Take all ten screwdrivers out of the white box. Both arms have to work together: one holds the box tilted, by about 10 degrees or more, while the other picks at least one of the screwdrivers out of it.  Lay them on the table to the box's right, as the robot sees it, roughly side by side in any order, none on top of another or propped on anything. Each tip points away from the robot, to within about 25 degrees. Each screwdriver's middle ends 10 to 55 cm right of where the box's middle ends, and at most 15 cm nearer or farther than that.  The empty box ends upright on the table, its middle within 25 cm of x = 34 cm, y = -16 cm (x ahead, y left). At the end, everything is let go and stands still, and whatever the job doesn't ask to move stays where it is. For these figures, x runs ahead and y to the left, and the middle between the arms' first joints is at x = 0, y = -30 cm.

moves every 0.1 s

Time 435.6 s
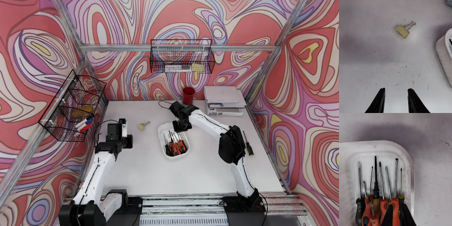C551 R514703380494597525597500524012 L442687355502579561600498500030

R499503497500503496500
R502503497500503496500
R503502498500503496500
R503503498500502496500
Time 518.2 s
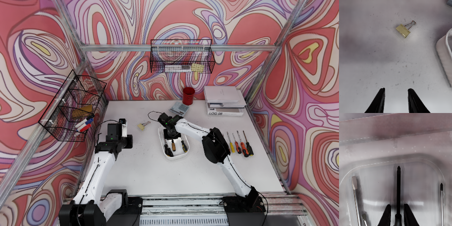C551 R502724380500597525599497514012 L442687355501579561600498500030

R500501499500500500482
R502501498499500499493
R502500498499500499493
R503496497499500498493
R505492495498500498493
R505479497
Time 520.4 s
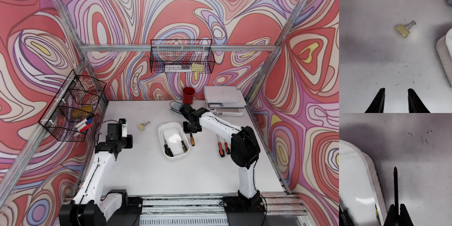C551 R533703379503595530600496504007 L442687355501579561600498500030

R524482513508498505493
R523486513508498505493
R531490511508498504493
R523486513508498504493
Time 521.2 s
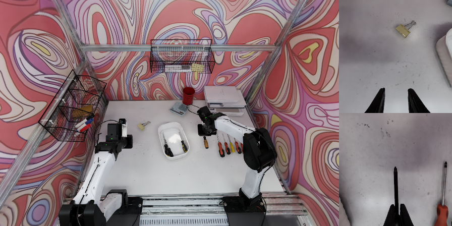C551 R555710378504596529600495500007 L442687355501579561600498500030

R523491514509498503493
R523492514509497503493
R530495512509498503493
R522491514509498503493
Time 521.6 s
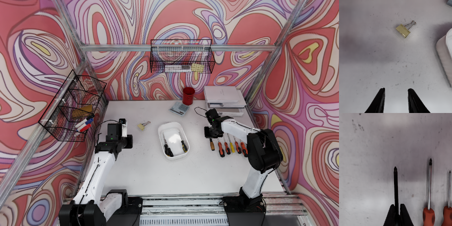C551 R566715376505596529600495498007 L442687355501579561600498500030

R514493515509497503493
R507495516509496503493
R506497515508496503493
R505498514507497503493
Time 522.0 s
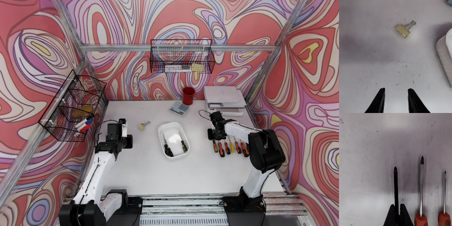C551 R571719376505595529600495499007 L442687355501579561600498500030

R501497514507497502493
R497499513506497502493
R496500512505497502493
R496499512505498502493
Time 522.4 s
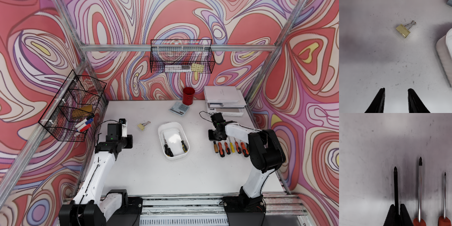C551 R571721376505595531600495499007 L442687355501579561600498500030

R497500510503498502493
R497501508502498501493
R498502506
R498502505501498501493
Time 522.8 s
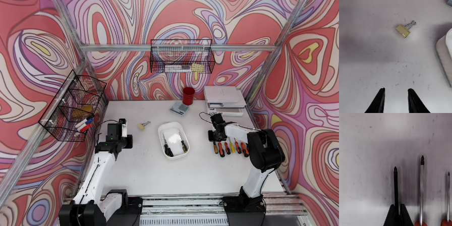C551 R572723375505595530600495499007 L442687355501579561600498500030

R498500506
R497497509502498501493
R497495510503498501493
R497495510503498501493
R497495510503498502493
R497495510503498502493
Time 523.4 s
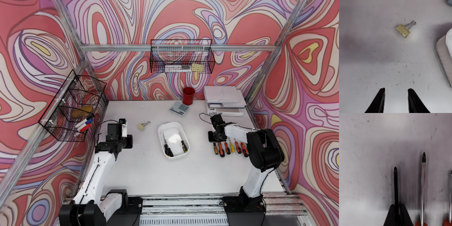C551 R572724375505595530600495499007 L442687355501579561600498500030

R497495510503498501493
R498495509503499501493
R498494508
R499494507
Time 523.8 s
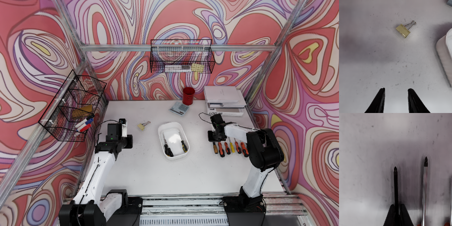C551 R571724376504595531600496501007 L442687355501579561600498500030

R500496505
R500498502
hold
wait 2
R500499499500500500514
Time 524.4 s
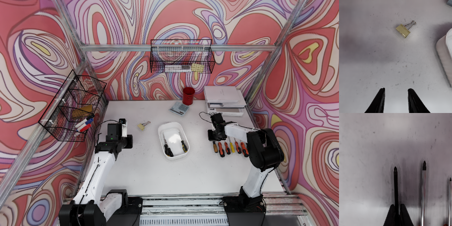C551 R571723377503595532600496500008 L442687355501579561600498500030

R500499499500500500508
R500492499500500500505
R500484499
R494469499499499500500
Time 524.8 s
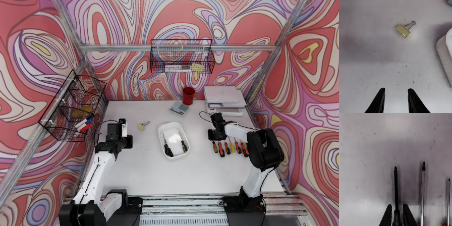C551 R571722378504595532600496500015 L442687355501579561600498500030

R489457498499498501500
R476457496499497502500
R465466492499496503500
R462480488496495503500
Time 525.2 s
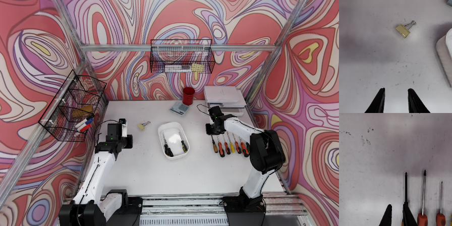C551 R563710381500594534600498505015 L442687355501579561600498500030

R461489486495496503500
R461491489495497503500
R460495491495497503500
R457498491494497503500
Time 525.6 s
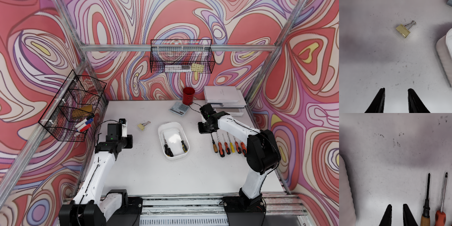C551 R550704380494594534599502512015 L442687355501579561600498500030

R457500490493497503500
R458499491494497503500
R458499491494497502500
R457499490494497502500
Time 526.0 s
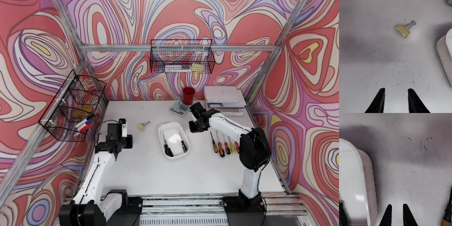C551 R535702380489594532598506518015 L442687355501579561600498500030

R458499491494497502500
R458502490494498501500
R459505490494499500500
R459507491494500500500
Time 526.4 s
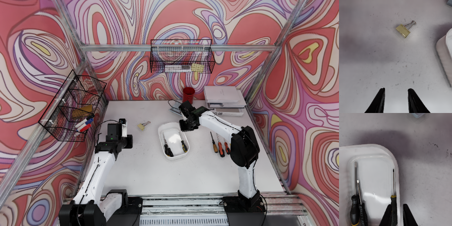C551 R520700381484594530597509522015 L442687355501579561600498500030

R459510490495501499500
R460511491495502498500
R461511491496503498500
R476510492496503498500
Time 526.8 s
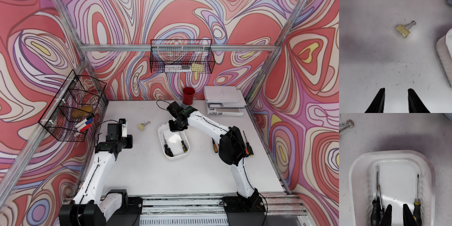C551 R505701380482594528596512524015 L442687355501579561600498500030

R481511492496503497500
R484510493496503496500
R481509496497503496500
R485511495497503496500
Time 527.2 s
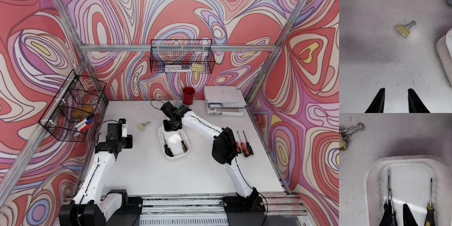C551 R497701381481594528596513523015 L442687355501579561600498500030

R488512491497503495500
R493512491497503495500
R495510494498503495500
R497510495498503495500
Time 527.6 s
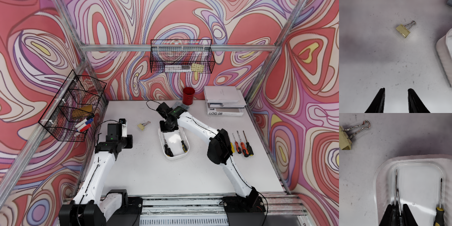C551 R493702380481595527597513523015 L442687355501579561600498500030

R496510496499502495500
R496511495498502495500
R496511494498502495500
R499511494498502495500
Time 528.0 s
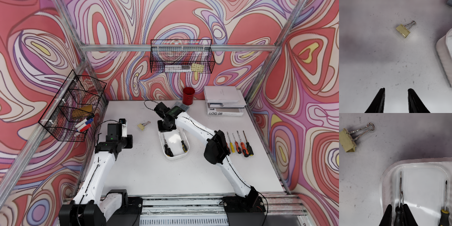C551 R490702380481594527597513523015 L442687355501579561600498500030

R502511494498502495500
R504511494498502495500
R504510496499502496500
R504510496499502496500
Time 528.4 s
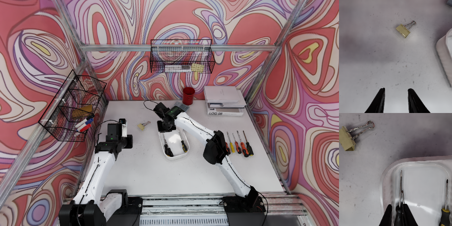C551 R490702379482595526597512522015 L442687355501579561600498500030

R503510496499502496500
R503510496499501496500
R503510496499501496500
R503508497499501497500
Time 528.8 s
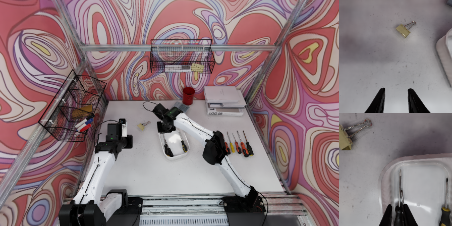C551 R490703379485595527597510521015 L442687355501579561600498500030

R503505499
R502502500
hold
hold
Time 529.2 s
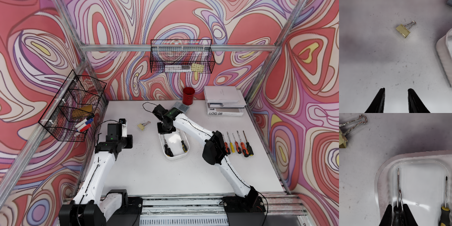C551 R491705378486596526598508520015 L442687355501579561600498500030

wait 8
R498505499
R497512498500501501500
R497525498
R496529498
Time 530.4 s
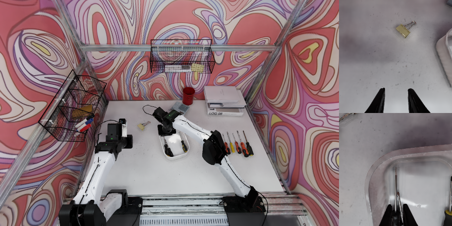C551 R492712377489597523598506519015 L442687355501579561600498500030

R494523500502501503500
R491506503504500505500
R491500505504500506500
R492500505504500505500
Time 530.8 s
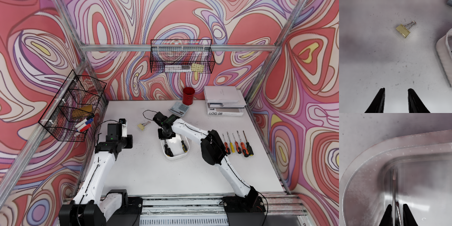C551 R491720377489597523598506519015 L442687355501579561600498500030

R494502503503500504500
R495502502503500504500
R496501501502500504500
R496499501502500503500
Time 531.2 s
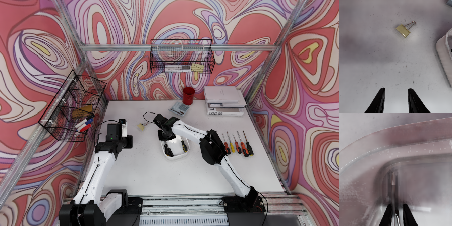C551 R491724377489596524598507519015 L442687355501579561600498500030

R495496501502500503500
R496498501502500503500
R497501500502500503500
R498501499
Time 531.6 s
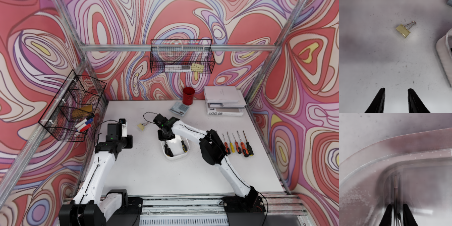C551 R490724378487596525598508519015 L442687355501579561600498500030

R499501498
R499501497
R500501497
R501501496
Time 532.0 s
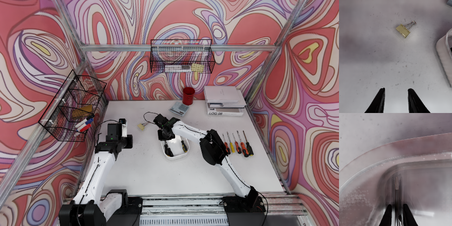C551 R490724378485595527598510519015 L442687355501579561600498500030

R501501497
R501501497
R501501497
R501501497
R501501497
R501501497
R501501497
R501501497
R501501497
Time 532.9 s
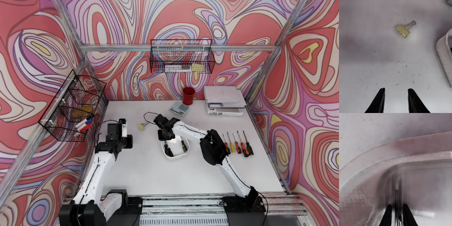C551 R490724378485595527598510519015 L442687355501579561600498500030

R501501497499500499485
R501501497499500499485
hold
hold
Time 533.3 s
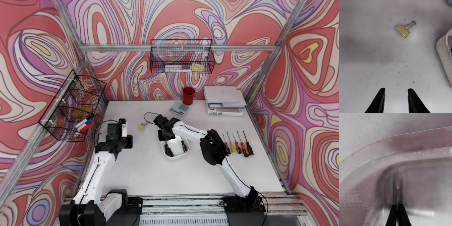C551 R490724378486595527598509518004 L442687355501579561600498500030

R502497498499499499500
R504493498498499498497
R506482499
R507472501
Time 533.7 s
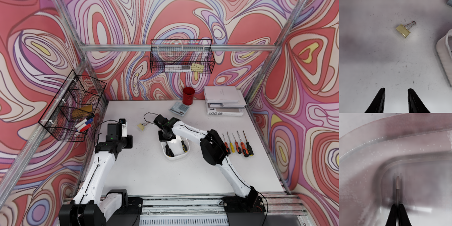C551 R492724376489597523598507518004 L442687355501579561600498500030

R505457507502500501497
R503444513506501502497
R501433516510502503497
R500423517513503503497
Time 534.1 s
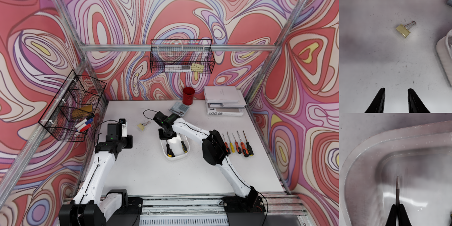C551 R493715375492597522598505518004 L442687355501579561600498500030

R500428519515504503497
R500435519515504503497
R501452516512504503497
R501464514510503503497
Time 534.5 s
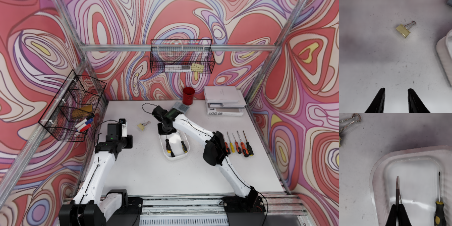C551 R493704377492596528599503517004 L442687355501579561600498500030

R501473514509503503497
R500474515508503504497
R499474515509502504497
R498474515509502505497
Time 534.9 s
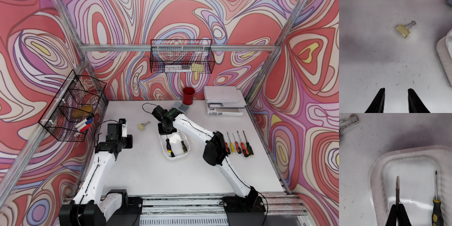C551 R494703377494596529599502516004 L442687355501579561600498500030

R497476514508502505497
R496477512507501505497
R496482508505501504497
R498490505503500503497
